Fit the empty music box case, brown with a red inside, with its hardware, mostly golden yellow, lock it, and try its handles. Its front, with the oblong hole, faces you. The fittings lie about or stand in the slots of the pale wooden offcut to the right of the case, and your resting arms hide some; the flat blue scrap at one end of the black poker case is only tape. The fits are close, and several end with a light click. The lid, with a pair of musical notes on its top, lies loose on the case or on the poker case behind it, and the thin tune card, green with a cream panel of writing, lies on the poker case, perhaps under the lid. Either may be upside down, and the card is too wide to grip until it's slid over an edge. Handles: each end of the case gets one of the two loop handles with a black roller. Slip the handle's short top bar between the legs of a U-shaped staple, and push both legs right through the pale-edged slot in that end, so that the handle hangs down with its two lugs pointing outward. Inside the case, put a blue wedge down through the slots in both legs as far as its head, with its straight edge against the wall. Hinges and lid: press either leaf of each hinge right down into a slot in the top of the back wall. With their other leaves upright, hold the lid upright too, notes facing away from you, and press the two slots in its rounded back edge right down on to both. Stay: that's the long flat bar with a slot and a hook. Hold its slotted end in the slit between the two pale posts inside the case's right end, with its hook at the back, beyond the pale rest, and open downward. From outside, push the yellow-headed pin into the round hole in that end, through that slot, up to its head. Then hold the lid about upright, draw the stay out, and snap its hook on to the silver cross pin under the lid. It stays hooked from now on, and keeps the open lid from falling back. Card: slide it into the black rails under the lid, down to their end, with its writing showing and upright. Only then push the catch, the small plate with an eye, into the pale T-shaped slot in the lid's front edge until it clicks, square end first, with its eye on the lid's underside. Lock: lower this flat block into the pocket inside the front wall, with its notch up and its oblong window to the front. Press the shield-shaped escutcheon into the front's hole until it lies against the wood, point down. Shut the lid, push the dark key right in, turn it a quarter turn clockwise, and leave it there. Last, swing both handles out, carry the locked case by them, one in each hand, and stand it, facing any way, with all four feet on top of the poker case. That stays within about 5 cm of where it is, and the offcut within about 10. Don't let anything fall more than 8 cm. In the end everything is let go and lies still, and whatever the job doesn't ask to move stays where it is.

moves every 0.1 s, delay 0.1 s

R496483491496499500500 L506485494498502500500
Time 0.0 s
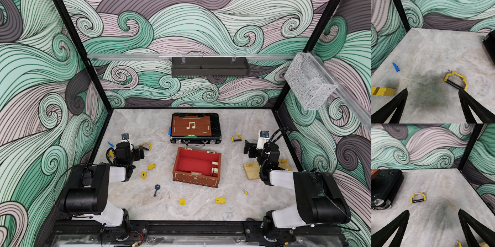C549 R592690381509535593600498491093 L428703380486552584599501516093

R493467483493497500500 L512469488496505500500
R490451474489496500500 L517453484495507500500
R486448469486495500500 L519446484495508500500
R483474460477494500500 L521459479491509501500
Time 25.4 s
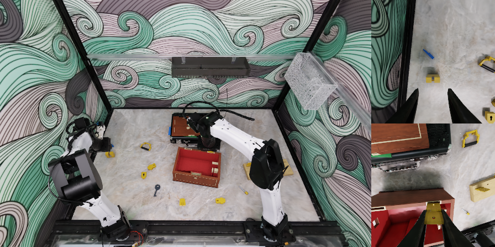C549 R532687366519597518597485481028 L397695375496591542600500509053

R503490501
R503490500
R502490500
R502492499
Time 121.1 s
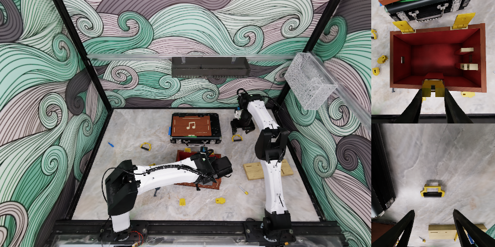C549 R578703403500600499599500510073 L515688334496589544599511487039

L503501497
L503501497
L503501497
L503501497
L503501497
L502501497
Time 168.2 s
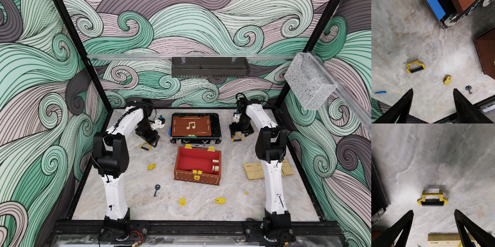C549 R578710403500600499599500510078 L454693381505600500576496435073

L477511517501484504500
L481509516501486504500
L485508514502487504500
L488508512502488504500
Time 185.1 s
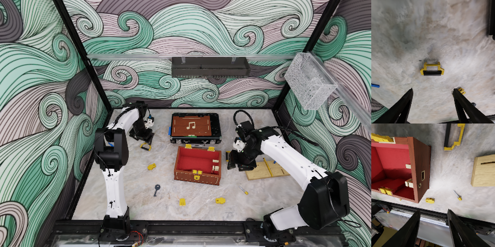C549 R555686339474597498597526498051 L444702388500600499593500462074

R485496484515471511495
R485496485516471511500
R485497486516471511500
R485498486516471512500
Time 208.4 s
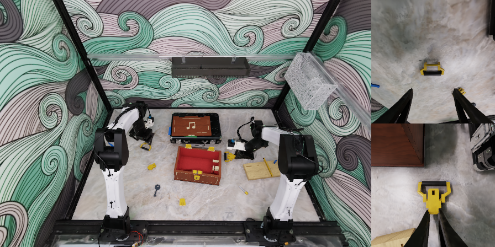C549 R569714371452587504512502599017 L444702388500600499593500462074

R487486504506498526490
R485485505506497527490
R485487503505497528490
R485489503504497528490
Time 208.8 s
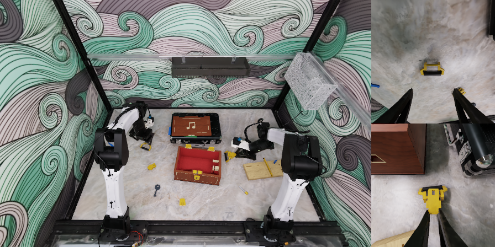C549 R568710372435575508513501599017 L444702388500600499593500462074

R485490502504497528490
R485488501504497528490
R487487486502497517490
R488488471500497506490
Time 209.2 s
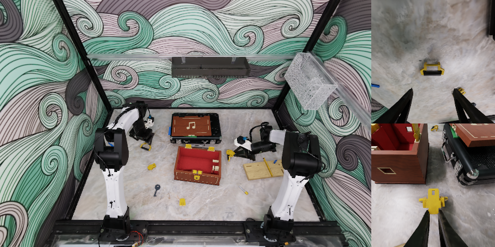C549 R565708372420559510512500599017 L444702388500600499593500462074

R490488464499498499490
R493483465501498494490
R494485466501498491490
R495490464499499490490
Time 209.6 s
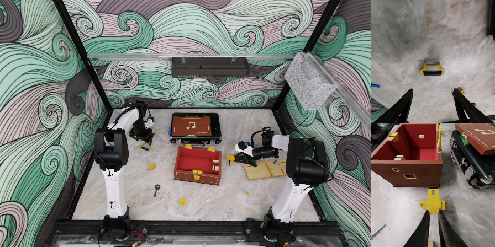C549 R563704361420560509511500599018 L444702388500600499593500462074

R496493464498499491490
R498496476497500493490
R496496480497501492490
R494496483496502492490
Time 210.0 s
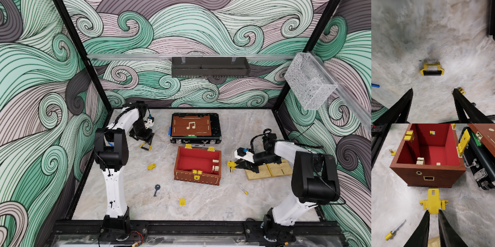C549 R562700351426567509510498599018 L444702388500600499593500462074

R493496484496502493490
R496500495497502488490
R498507502495503484490
R499508504495503486490
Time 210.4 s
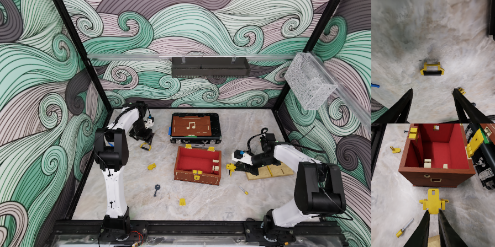C549 R560699347433574508511499599018 L444702388500600499593500462074

R499505508498503489490
R498501512500503491490
R496499513501502492490
R493498514502501495490
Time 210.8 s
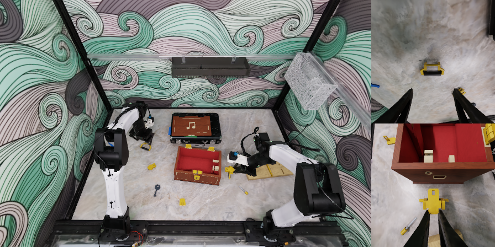C549 R559702346443582505512503599018 L444702388500600499593500462074

R492497514503501497490
R492497512503501499490
R494497512
R496497511
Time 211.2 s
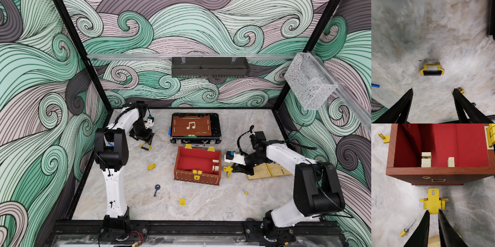C549 R558702346446584505513503599018 L444702388500600499593500462074

R497497510
R497496510
R497497509
R497497508
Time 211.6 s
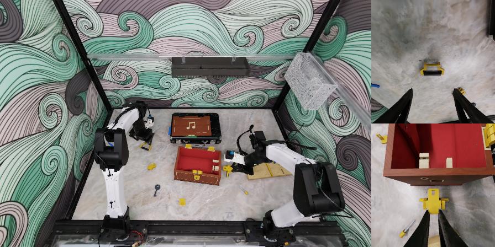C549 R557702347446584506514502599017 L444702388500600499593500462074

R498498506
R498500503
hold
hold
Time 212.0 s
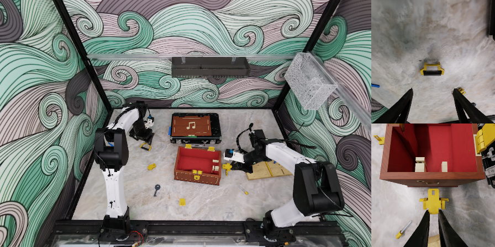C549 R557701349446584508514500599018 L444702388500600499593500462074

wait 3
R499501499
R497502499
R495502499
R494502499
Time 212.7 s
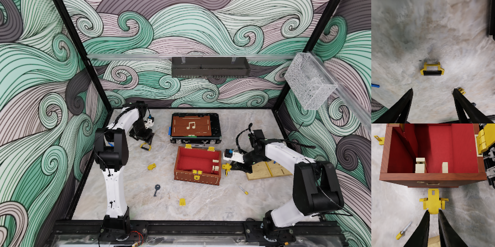C549 R556702349446584507513500599018 L444702388500600499593500462074

R496502499
R498503499
R500503499
R501503499
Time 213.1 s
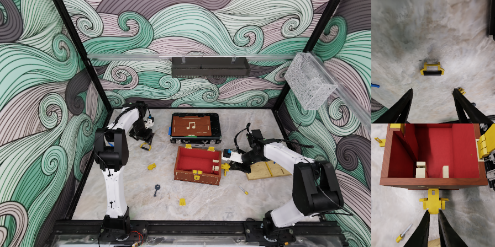C549 R555702349445583507513500599017 L444702388500600499593500462074

R501502498
R501502498
R501502498
R501502498
R501502498
R501502498
R501502498
R500502498
R500501498
hold
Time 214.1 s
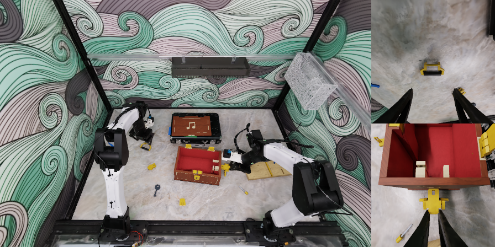C549 R555702349446584507514501599018 L444702388500600499593500462074

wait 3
R503499501
R506499501
R506499502
R501499502
R497499502
R496499502
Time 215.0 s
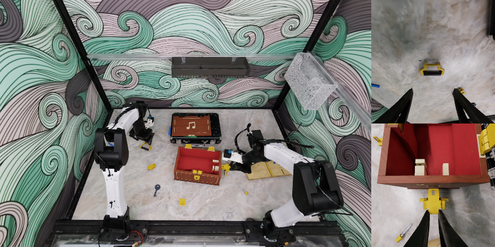C549 R555702349446584507514501599018 L444702388500600499593500462074

R498499502
R498499502
R499499502
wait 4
R500499502
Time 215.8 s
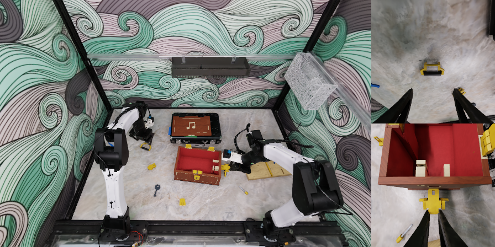C549 R555702349446584507514501599018 L444702388500600499593500462074

R500498502
R500498502
R500498502
R500498502
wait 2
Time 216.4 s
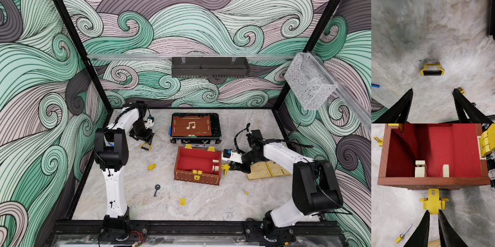C549 R555702349446584507514501599018 L444702388500600499593500462074

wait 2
R498500500
R497501500500500502490
R495501500
R493501499500501503490
R490501499
R488502498
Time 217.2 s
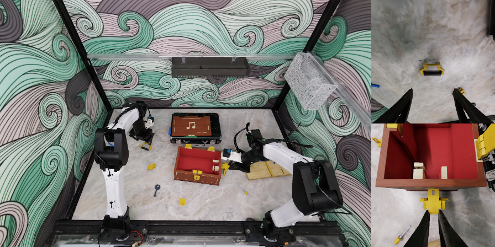C549 R554702350445583508514500599018 L444702388500600499593500462074

R487502498
R487502498
R487502498
R487503498
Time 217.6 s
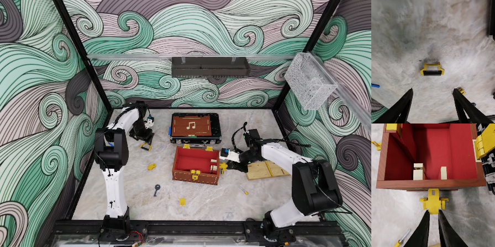C549 R552702350445583508515500599018 L444702388500600499593500462074

R489502499
R492501499
R496501499
R497501499
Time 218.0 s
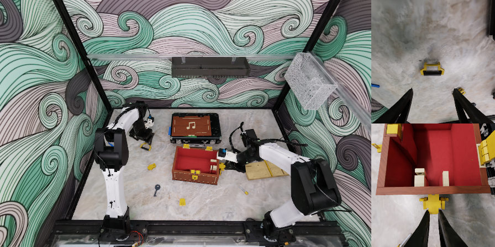C549 R549702350445583508514500599017 L444702388500600499593500462074

R497501499
R497501499
R497501499
R497501499
R498501499
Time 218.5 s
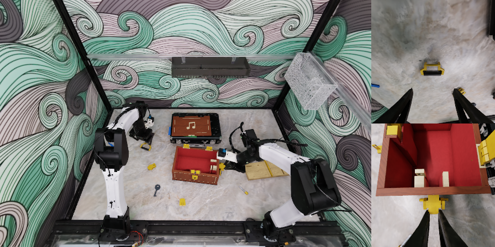C549 R549702350445583508515500599017 L444702388500600499593500462074

hold
hold
hold
hold
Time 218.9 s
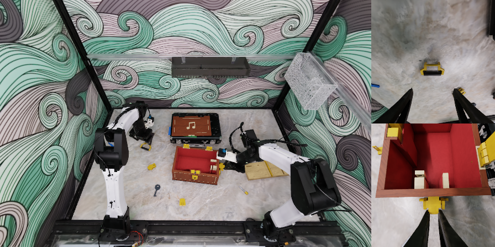C549 R548702350444582508515500599018 L444702388500600499593500462074

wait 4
R498500499
R495500500
R493500501500499500490
R493500502
R495500502
R498499501
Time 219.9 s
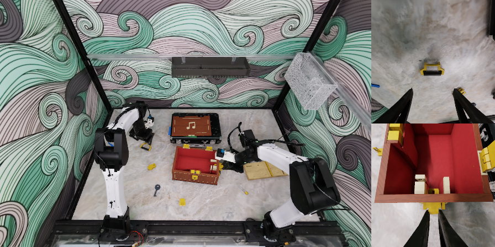C549 R546703350443582508514500599018 L444702388500600499593500462074

hold
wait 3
R500499501499500499514
R502499501499500499512
R502499501500500499511
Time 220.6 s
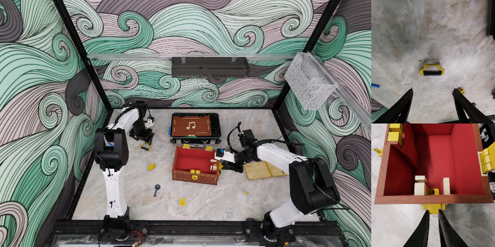C549 R546702351443582508514500599023 L444702388500600499593500462074

R502501500
R508493499
R514484498
R519476498
R522470498
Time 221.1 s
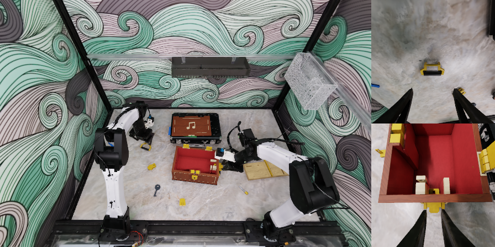C549 R547701350443582506514502599029 L444702388500600499593500462074

R532477500504499494500
R541487500506498488500
R538495499505497486500
R543499501506496482500
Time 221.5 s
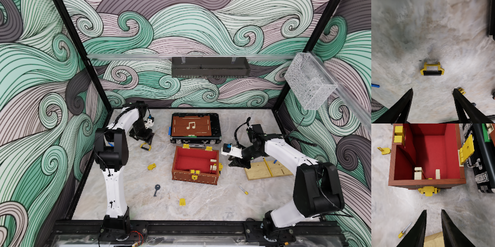C549 R555695352447584510515498599029 L444702388500600499593500462074

R547499503507496479500
R545498504507497481500
R548498504506496480500
R551498504505495478500
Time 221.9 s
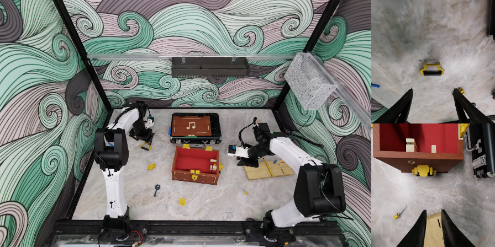C549 R566696353460591512513492599029 L444702388500600499593500462074

R546497504504495480500
R549499503502495479500
R551501502500495477500
R547502502500495479500
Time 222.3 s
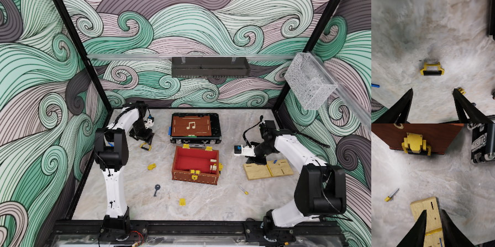C549 R577695356475595516508486599029 L444702388500600499593500462074

R549502501498495478500
R552502501497494478500
R548501501497495480500
R551501500495495479500
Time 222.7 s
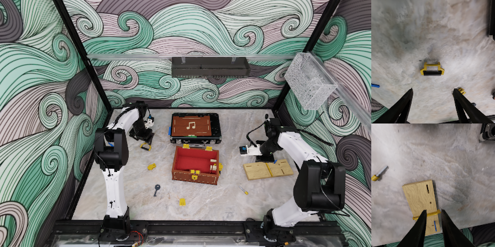C549 R589696358491598515503485599029 L444702388500600499593500462074

R551500500494494478500
R548499500494494480500
R545499498494495481500
R541498496493495483500
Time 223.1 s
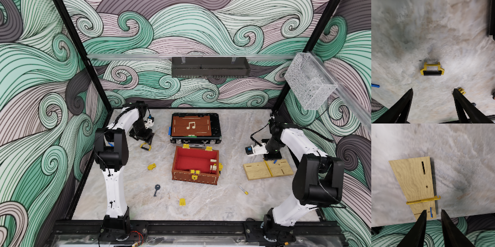C549 R601697361506599512497488599029 L444702388500600499593500462074

R537498496493496484500
R534498496493496486500
R526498494494497489500
R523500493495497491500
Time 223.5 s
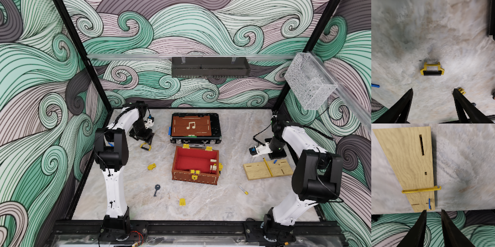C549 R609697362517598509493492599029 L444702388500600499593500462074

R520501493495498492500
R520503494495498492500
R520505495495498493500
R520504496496498493500
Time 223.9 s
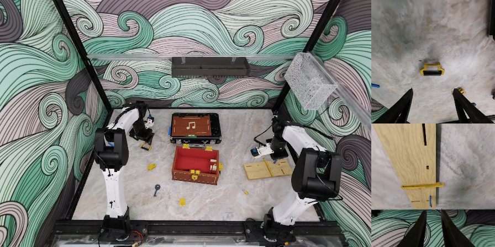C549 R611698361520598506491496599029 L444702388500600499593500462074

R520503497497498492500
R517502497498499493500
R515501497498499494500
R513501495498499495500
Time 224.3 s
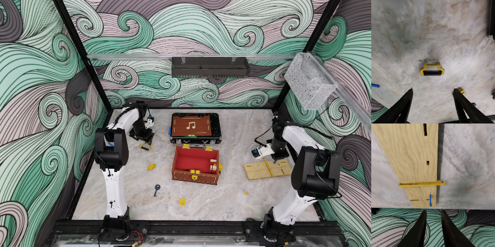C549 R613699362523597505490497599029 L444702388500600499593500462074

R512501494497499495500
R512500494497499496500
R512500493497500496500
R510501494497500497500
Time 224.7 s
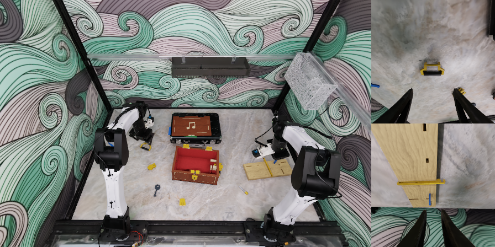C549 R615699362525597505490497599029 L444702388500600499593500462074

R506501495498499497500
R502501496
R500501497
hold
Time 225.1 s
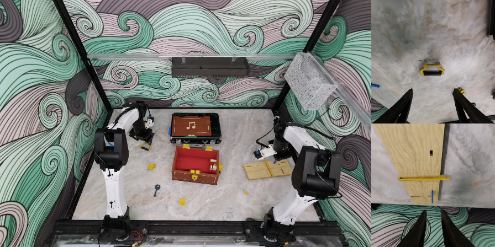C549 R617699361527596504489499599029 L444702388500600499593500462074

hold
hold
R499506500
R499510500
R499512501
